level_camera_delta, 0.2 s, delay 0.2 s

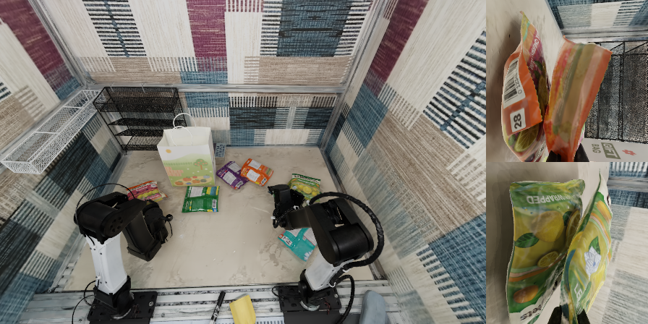R 260 737 481, 60 42 68, 22 -90 37, 11. L -393 735 445, -54 14 83, -3 -99 15, 10. Camera 807, 1 73 68, 100 -1 0

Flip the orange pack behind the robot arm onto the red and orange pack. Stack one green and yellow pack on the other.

R500503498498500499498 L499510497495500502498
